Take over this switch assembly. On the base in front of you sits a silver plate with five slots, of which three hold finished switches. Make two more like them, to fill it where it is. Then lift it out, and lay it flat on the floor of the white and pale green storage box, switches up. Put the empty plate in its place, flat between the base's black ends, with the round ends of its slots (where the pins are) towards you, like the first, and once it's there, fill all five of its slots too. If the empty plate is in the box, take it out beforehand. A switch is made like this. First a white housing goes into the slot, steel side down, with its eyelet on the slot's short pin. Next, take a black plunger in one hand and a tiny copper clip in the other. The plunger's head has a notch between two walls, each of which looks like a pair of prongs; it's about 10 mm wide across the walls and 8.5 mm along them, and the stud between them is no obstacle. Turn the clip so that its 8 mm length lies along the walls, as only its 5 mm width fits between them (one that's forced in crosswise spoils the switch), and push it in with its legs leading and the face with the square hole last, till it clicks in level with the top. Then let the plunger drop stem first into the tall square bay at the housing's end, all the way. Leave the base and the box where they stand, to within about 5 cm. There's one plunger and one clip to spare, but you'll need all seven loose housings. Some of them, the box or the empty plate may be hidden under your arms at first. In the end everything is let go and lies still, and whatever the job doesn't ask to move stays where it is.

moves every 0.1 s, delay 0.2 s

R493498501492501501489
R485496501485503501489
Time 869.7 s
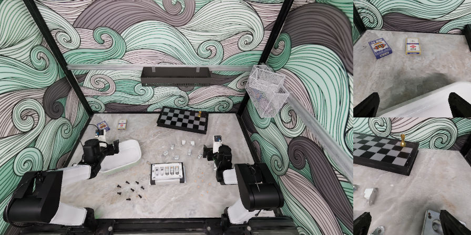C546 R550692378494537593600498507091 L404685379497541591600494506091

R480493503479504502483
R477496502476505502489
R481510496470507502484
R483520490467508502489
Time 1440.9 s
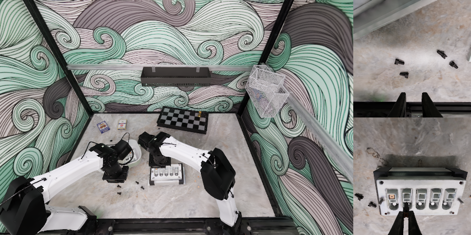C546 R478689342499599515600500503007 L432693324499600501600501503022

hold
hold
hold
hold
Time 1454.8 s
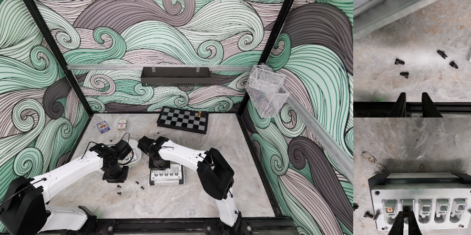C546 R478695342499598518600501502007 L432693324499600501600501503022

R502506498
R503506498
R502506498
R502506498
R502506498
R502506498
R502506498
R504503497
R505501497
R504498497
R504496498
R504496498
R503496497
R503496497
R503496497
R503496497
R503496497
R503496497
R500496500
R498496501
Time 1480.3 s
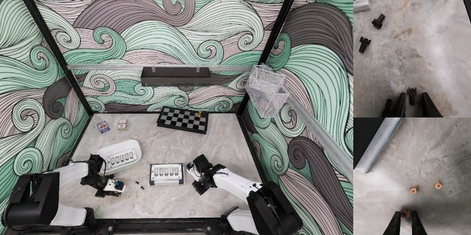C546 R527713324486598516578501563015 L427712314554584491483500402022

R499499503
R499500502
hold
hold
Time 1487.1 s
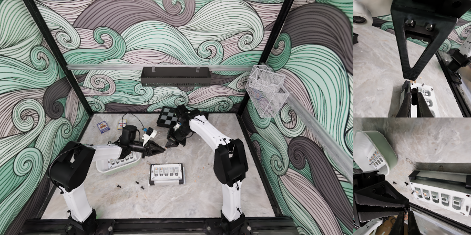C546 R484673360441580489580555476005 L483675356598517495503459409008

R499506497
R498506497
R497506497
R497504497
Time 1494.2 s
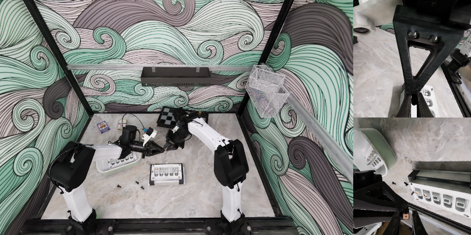C546 R483675359442581489580554475016 L483675356598517495503459409008

R500500501500500500483
R500500501500500500483
R500500501500500500494
R500500501500500500494
R500500501500500500494
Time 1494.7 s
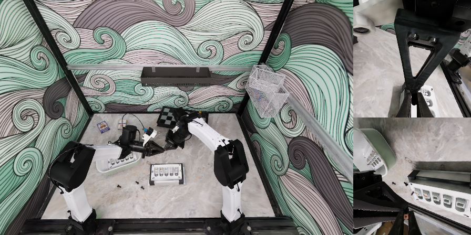C546 R483675359442581489580554475007 L483675356598517495503459409009

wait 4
R500500500
hold
L500500500500500500516
L500500500500500500516
L500500500500500500513
hold
hold
hold
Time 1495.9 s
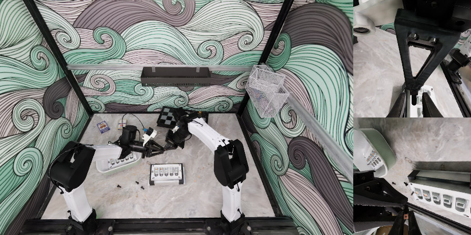C546 R483675359442581489580554475007 L483675356598517495503459409023

R507500503502500497494 L489507501495498504500
R513500506503501493494 L479513501490495508500
R512499498507500488494 L474512496489492513500
R508499488511498483494 L472506490490489516500
R506501480513496480494 L474501484492487519500
R504503474514495479494 L474502483492486520500
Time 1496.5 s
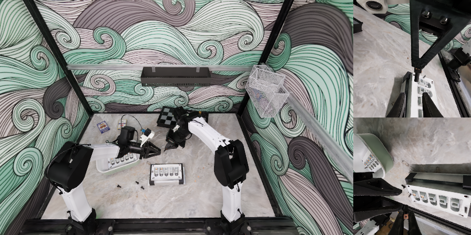C546 R485675359449586494584548477007 L477679356597525499512450414023

R506509477513497478494 L473508484490485522500
R509516481513498477494 L471512484488484523500
R509520486513499477494 L470514484487483524500
R509523488514499478494 L469513484487483524500
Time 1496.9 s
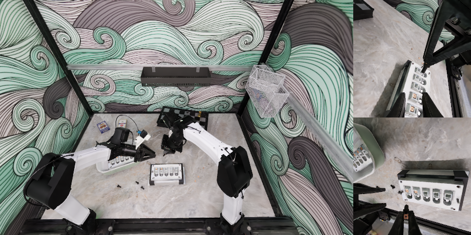C546 R483675350466594504593535491007 L471677350591542508530449420023

R509524493515499478494 L469513483487482523500
R509524497516499479494 L469513482487482523500
R506525497514498481494 L469513481487482523500
R504528494511497482494 L470512481486482523500
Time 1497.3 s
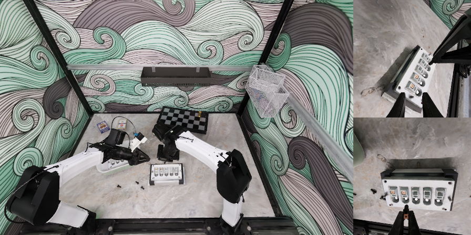C546 R484683344487598516599513500007 L462679345577562517555450433023

R504522497507498487494 L470511480486482523500
R505518501504500490494 L469509481487482523500
R507514504502502493494 L472505484489482522500
R508513504501502494494 L474500486491483520500
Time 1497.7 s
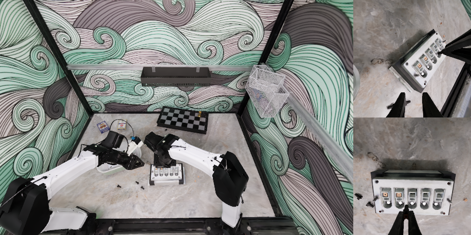C546 R483686342494597523600505504007 L456683340562576517571454446023

R507512502500501495494 L476499488491483519500
R506512502500501495494 L476499488491482518500
R506511501500501496494 L477500488491482518500
R505508500499501497494 L476501487491482519500
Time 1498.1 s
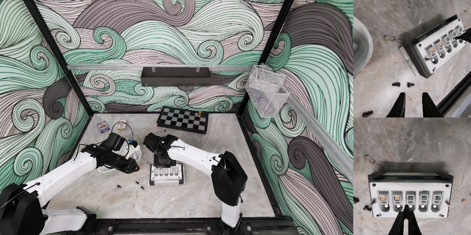C546 R484687343497597524600502503007 L450685335546587516584463461023

R503504500 L475502487491482520500
L473504487491481521500
L478503490493485517500
L478505491493486516500
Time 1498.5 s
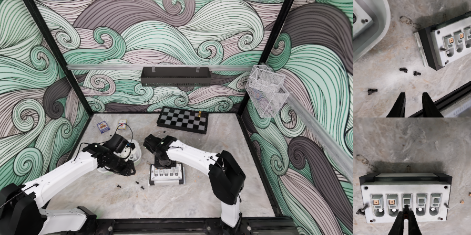C546 R485689343500597524600499503007 L445687331528595512594475478023

L480506492494487516500
L481506492494488516500
L485503494496491513500
L487502497496491511500
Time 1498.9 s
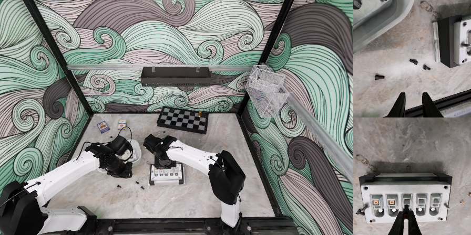C546 R485689343500597524600499503007 L441689328517598508598484488023

L488502498497492511500
L489504498497492511500
L489505497496492511500
L489504497496492511500
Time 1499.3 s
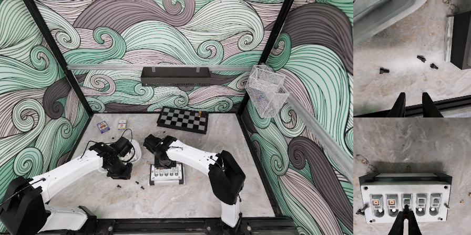C546 R485689343500597524600499503007 L439692327510599505599490495023

L490503497497493511500
L492500498498495509500
L492497499500497507500
L492496500500497506500
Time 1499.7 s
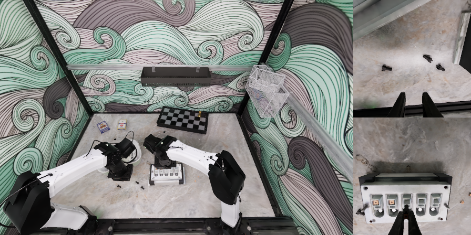C546 R485689343500597524600499503007 L438694326504600501600496500023

L493496500500498505500
L493496500500498505500
L493496500500498505500
L494496500500499504500
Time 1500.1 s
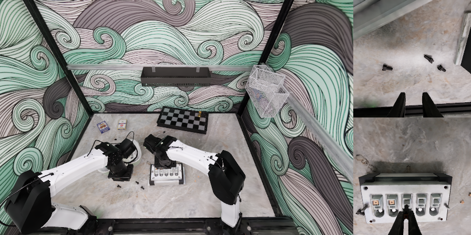C546 R485689343500597524600499503007 L438694327503600501600497501023

L496498499500499503500
L497500498
hold
hold
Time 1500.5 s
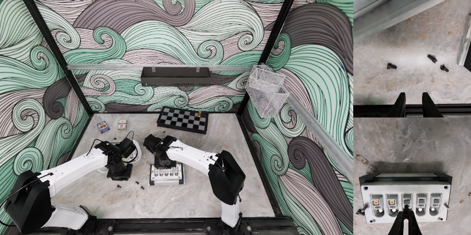C546 R485689343500597524600500503007 L436693327500600502600500502023

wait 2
R500502499
R500504500
R501506500
R502508499
R502510498
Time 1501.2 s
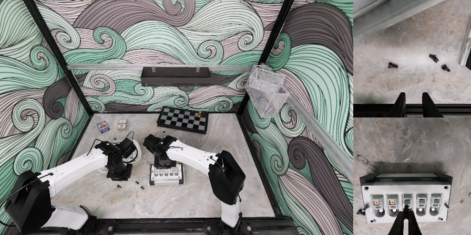C546 R484689343499597524600500503007 L436693326499600502600501502023

R503512497
R504513497
R504513497
R504511497
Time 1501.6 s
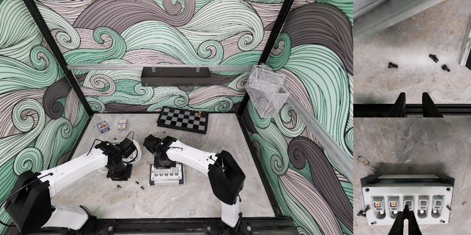C546 R484691343499597524600501503007 L436693326499600502600501502023

R504509497
R504507497
R504507497
R504505497
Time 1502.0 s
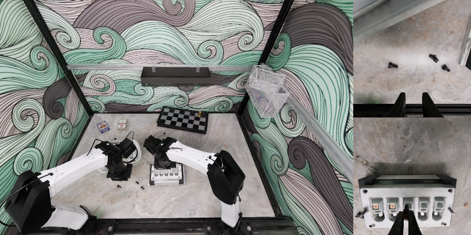C546 R484692343499597524600501503007 L436693326499600502600501502023

R502503499
hold
hold
hold
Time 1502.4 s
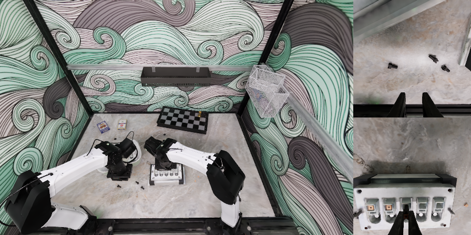C546 R485693343500597524600500503007 L436693327499600502600501502023

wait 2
R500501501
R501501502
R501502502
R500503502
R500504501
R500504500
R500504500
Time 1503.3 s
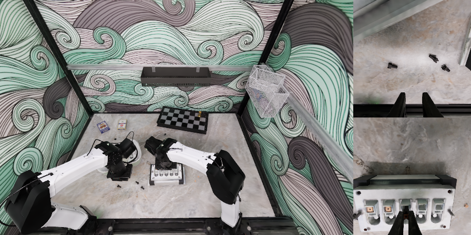C546 R485694343500597523600500503007 L436693326499600502600501502023

R500503500
R499503501
R500504501
R500505500
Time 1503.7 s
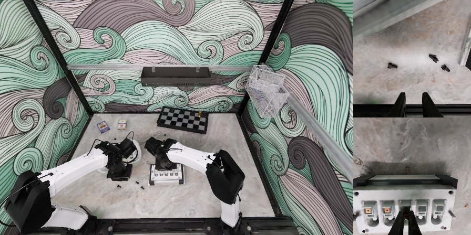C546 R485694343500597523600500503007 L436693326499600502600501502023

R500506500
R500507500
R500507500
R500505500
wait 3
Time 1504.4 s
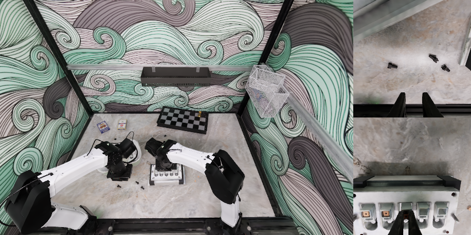C546 R485696343499597523600500503007 L436693326499600502600501502023

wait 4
L495496502504493504500
R500500500 L489492503508487507500
R500500500501501500514 L485491504511481508500
R500500500501501500509 L481491504513477508500
R500500500501501500506 L480496503512475508500
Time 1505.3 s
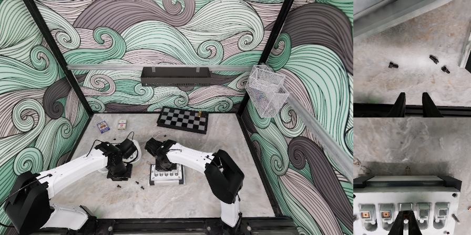C546 R485696343499597523600500503013 L435692327495600508599504513023

L480500503512475508500
L481504504512475508500
L483506505513474507500
R501494498499500500500 L486508506514474507500
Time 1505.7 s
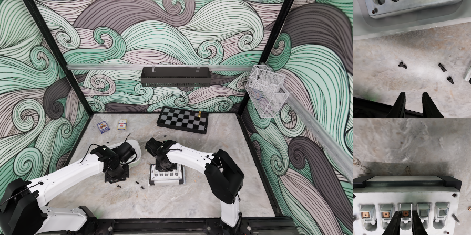C546 R485696343500597523600500503016 L430692326487598514595508532023

R501488496 L488508507515474506500
R509479495499493501500 L489509507515474506500
R516469494499486503500 L489510507515474507500
R527466491500480504500 L491511506514474507500
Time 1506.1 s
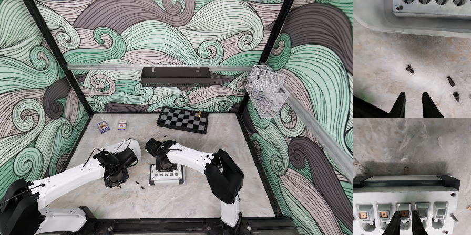C546 R486696342501597522600498503016 L427695326477595520585509553023

R537469488500476503500 L491512505513475507500
R529480488500479502500 L492509504510480506500
R527490487499477501500 L492508504510480506500
R529496487499476501500 L493509503510480506500
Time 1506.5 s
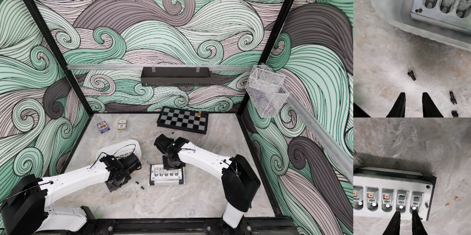C546 R497687341496597524598499519016 L426699325468592523571507570023

R526496489499479501500 L492509503509483506500
R525498490500478502500 L492509502509483506500
R524502489501476503500 L492509503510482507500
R523506489500478502500 L493508502509484507500
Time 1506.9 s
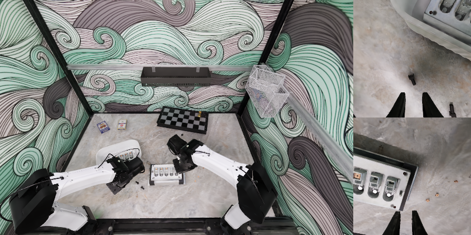C546 R508688338495597522593497536016 L425702325461589524559504581023

R521511490500477503500 L492515502507487506500
R516516493501474504500 L492521503506490505500
R511515494501478505500 L492519503505493504500
R505517497502478505500 L495512503504496504500
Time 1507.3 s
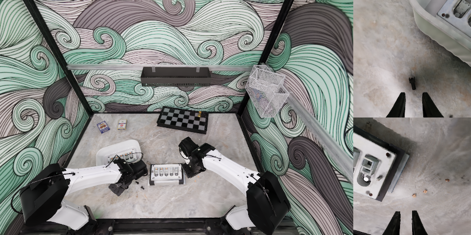C546 R520695333494598517584496554016 L424707325454586522547502588023

R498516501503478507500 L497503505504498503500
R498517501503479506500 L496500504503499503500
R496513501502483506500 L494500502501499504500
R493510503503485506500 L494499501501499504500
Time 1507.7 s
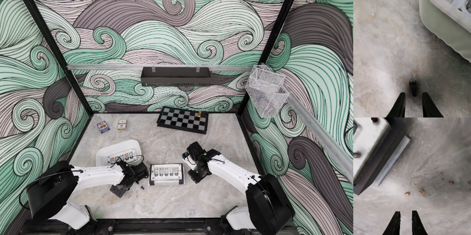C546 R524703332491598515574497567016 L424709325455586524545499589023

R492509503502487506500 L493499501501499505500
R492510502501489506500 L494499501500500504500
R492508502500490505500 L495499500500500504500
R492507501500491505500 L496499500
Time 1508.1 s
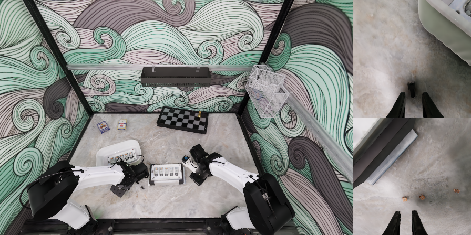C546 R525707332488598515567497574016 L423709326453585524544499590023

R492506501500492505500 L497499499
R493507500500492505500 L498499499
R493506500500493505500
R493503500500495505500
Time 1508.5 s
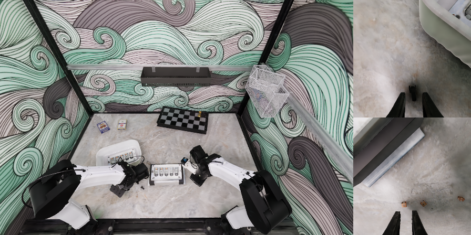C546 R524709332487598515563497578016 L422709326451584524544500590023

R493500500500496505500
R493499500499497505500
R493499499499497505500
R493499498499498505500
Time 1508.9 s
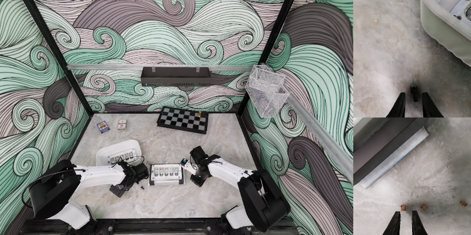C546 R524710332487598515561496579016 L422709326451584524544500590023

R493498498499498505500
R495498498499498504500
R496498499499499503500
R498498500
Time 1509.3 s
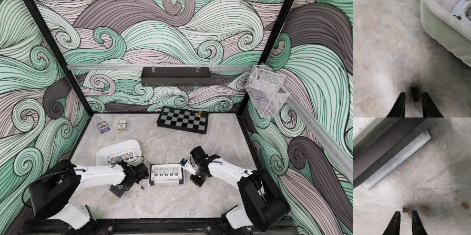C546 R523710332483598514560499580016 L422709326451584524544500590023

hold
hold
hold
hold
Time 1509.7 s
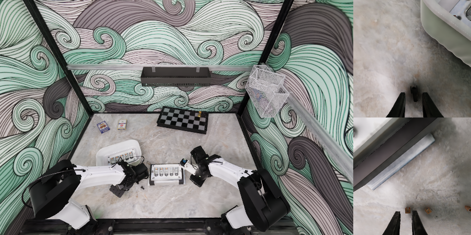C546 R523710332482597513559500581016 L422709326451584524544501590023

R500501501 L501503500
R500504501 L502506500
R500504501 L502506500
R501507501 L502509500501499499500
R501510500 L502510500
R502510499 L501509499
R501508499 L500508498
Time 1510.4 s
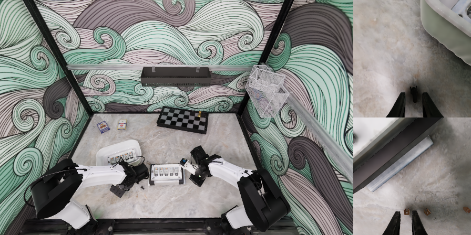C546 R522711332481597514559500581016 L423710326451584524544500590023

R501505499 L499506498
R501504499 L499506498
R501504499 L499505497
R502505498 L499505497
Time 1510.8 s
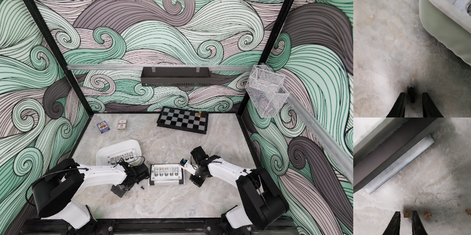C546 R522712332481597514559500580016 L423711326451584525543499590023

R502504498 L499504497
R501503499 L500503499
hold
hold
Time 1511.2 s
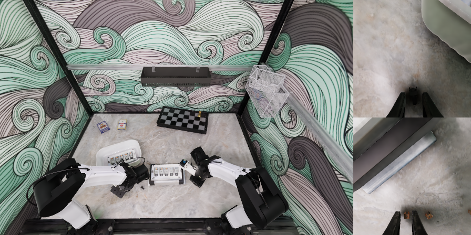C546 R523713332482597513559500581016 L423712326451584524544499590023

hold
hold
hold
R500499500500499500484 L499500499499499501477
R500499500500499500484 L500500499499499501477
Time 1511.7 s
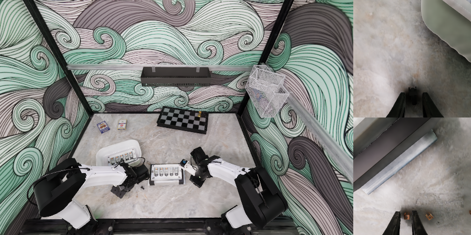C546 R523713332482597513559500581016 L423712326451584525544499590023

R500499500500499500495 L500500499500500500492
R500499500500500500495 L500499499500500500493
R500499500500500500495 L500499499499500500493
hold
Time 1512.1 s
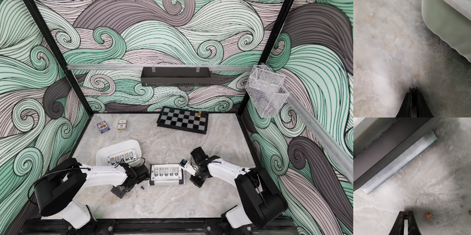C546 R523713332482597513559500581006 L423712326451583524543499590008

hold
hold
hold
hold
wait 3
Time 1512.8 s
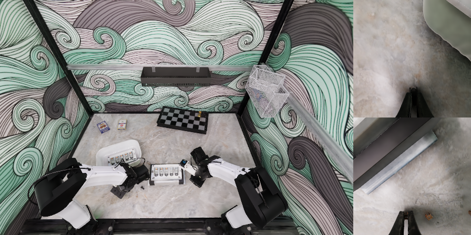C546 R523713332482597513559500581006 L422712325450584523543500590008

hold
R501496490495500500495 L501495503502500500493
R503493478489499500495 L501490505
R499479483485504503495 L504482506505507498493
R493466491484509506495 L507475508507514496493
R488457501483513508495 L510472509509520495493
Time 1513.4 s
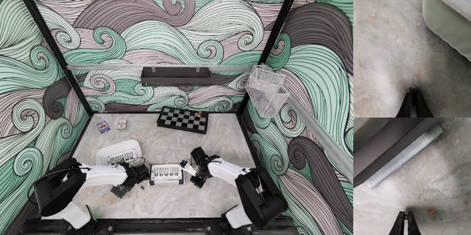C546 R523709329482598505560507580006 L424710326453584526545498589008

R485459502481514509495 L509474508509522496493
R490474494481512506495 L505484506507518499493
R489478493480512506495 L508485509507518499493
R487475496479513507495 L512484512509520498493
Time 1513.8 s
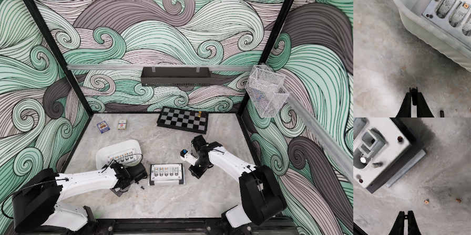C546 R519696335474597500567518572006 L427702327464585538559489580008

R488477499483512506495 L512486511509517497493
R485476504482513507495 L515484513510518496493
R482475503480514507495 L518483514510519495493
R484480503482512506495 L515486513509516496493
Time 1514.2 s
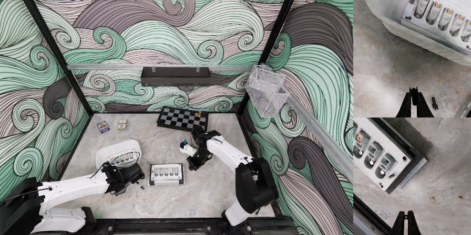C546 R514687339467594489573532560006 L431698330475584549572482567008

R482479506482512507495 L519485513510518495493
R480478506480513507495 L522485513510520494493
R482483506482512506495 L520487512509517495493
R480483509482513507495 L524485513509519493493
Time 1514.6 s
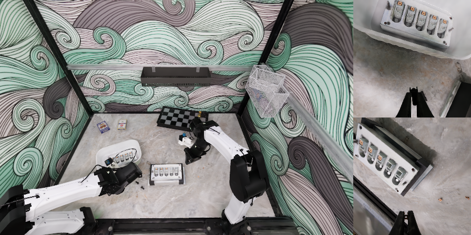C546 R509681344461590482576543549006 L435694332485581556580477555008

R478482509480514508495 L526485514510521492493
R480485509482512507495 L523487512509518493493
R477486512482512507495 L524484513510518492493
R475487512481513508495 L527483515510520492493
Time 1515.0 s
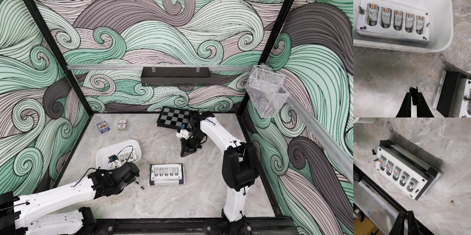C546 R503675351453585477578553535006 L440691333500579562588471538008

R476489512483511507495 L523485514510517492493
R474492514485511508495 L525483514511518491493
R471494516486511508495 L526483513511518491493
R469495520488510509495 L526482514511518491493
